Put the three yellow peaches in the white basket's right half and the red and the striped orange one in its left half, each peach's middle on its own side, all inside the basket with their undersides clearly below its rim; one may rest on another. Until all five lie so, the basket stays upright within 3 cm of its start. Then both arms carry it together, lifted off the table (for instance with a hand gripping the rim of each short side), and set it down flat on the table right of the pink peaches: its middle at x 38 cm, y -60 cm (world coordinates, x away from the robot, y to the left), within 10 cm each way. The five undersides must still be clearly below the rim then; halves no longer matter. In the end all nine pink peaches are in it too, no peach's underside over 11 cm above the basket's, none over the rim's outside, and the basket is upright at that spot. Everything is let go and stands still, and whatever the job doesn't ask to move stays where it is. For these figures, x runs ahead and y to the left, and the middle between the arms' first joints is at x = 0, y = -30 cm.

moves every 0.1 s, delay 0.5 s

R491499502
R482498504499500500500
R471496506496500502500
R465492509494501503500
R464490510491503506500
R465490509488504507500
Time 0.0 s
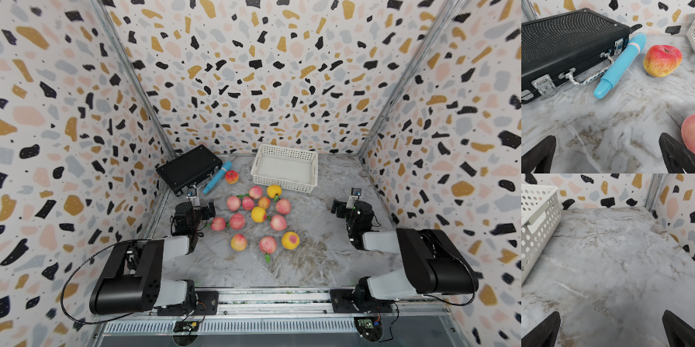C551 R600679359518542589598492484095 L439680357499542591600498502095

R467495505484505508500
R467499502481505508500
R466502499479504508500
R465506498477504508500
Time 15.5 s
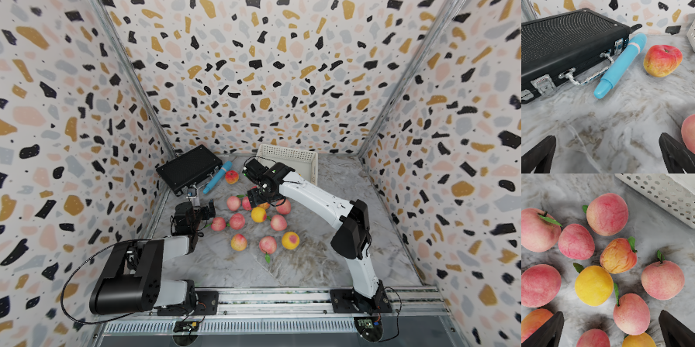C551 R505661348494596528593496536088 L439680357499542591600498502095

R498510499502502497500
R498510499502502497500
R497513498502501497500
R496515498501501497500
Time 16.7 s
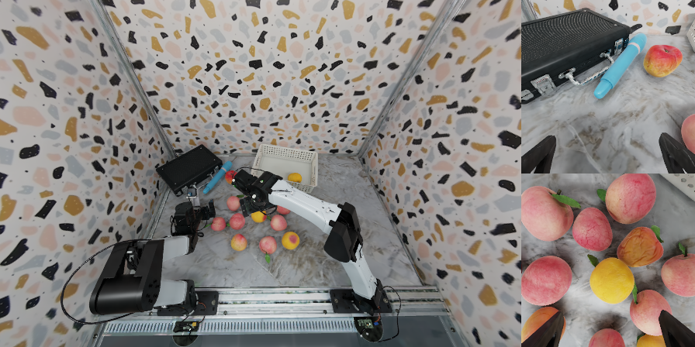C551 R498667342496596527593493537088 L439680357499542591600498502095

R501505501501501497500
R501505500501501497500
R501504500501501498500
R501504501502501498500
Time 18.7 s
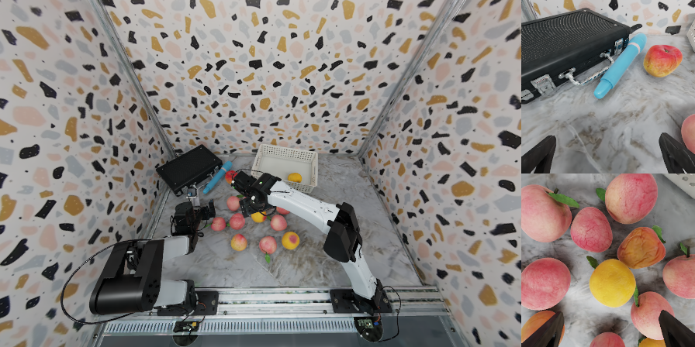C551 R498668343497596528593492536088 L439680357499542591600498502095

hold
R501508500
R502516500
R503527502
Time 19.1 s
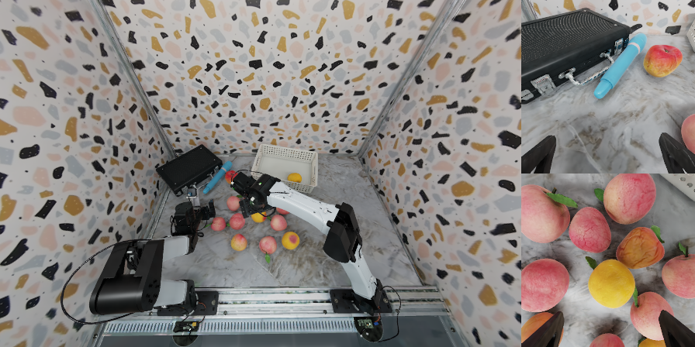C551 R498669343498596529593491535088 L439680357499542591600498502095

R501529505
R498529509502500503500
R496527511502500504500
R494523512502499504500
R496523512502499503500
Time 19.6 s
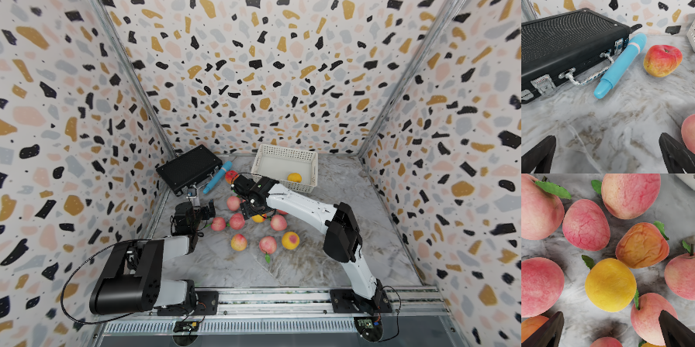C551 R499673342500596528593489536088 L439680357499542591600498502095

R498520511
R500517509
R500510508500499501460
R501505507500499501460
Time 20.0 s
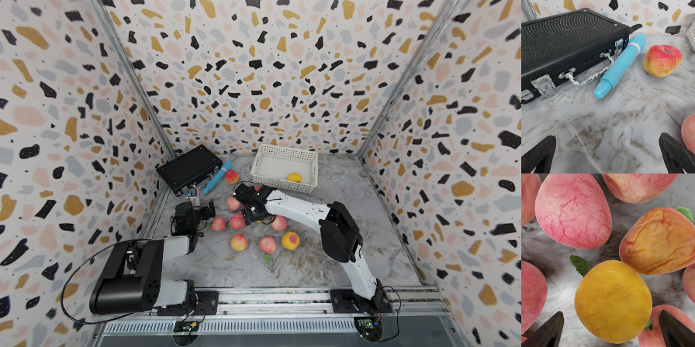C551 R500683341501596527593489536088 L439680357499542591600498502095

R501504506500499500476
R502504505499499500482
R503503504499499500483
R503503504499499499483
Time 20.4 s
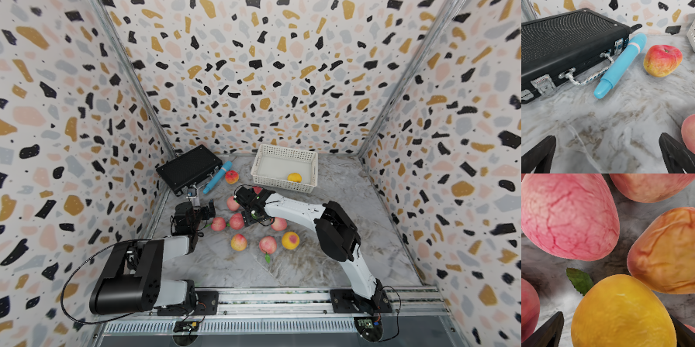C551 R499689343499596529593490535079 L439680357499542591600498502095

R504486504
R505468505
R511449509500500500490
R516435513
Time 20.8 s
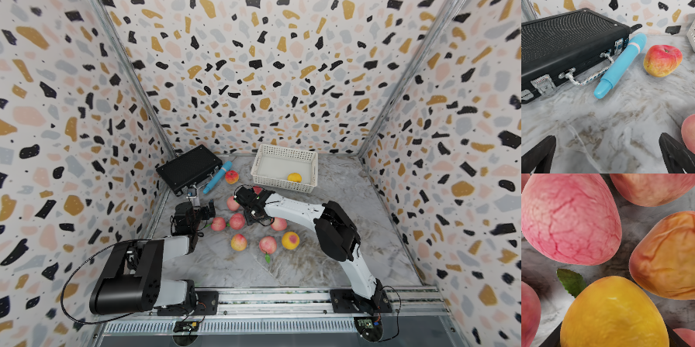C551 R499690343498595530593491535065 L439680357499542591600498502095

R526437516501502501490
R531438518502503502490
R533445520504504503490
R533452523504504503490
R532459527505504503490
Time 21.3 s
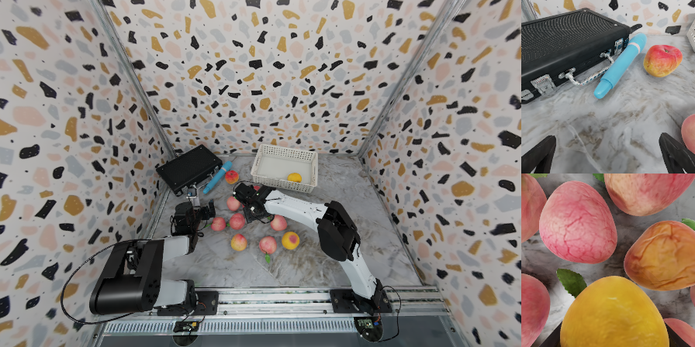C551 R499683344499596529593490535065 L439680357499542591600498502095

R531462530506505503490
R531464532507505504490
R530464534508505504490
R530465536509504505490
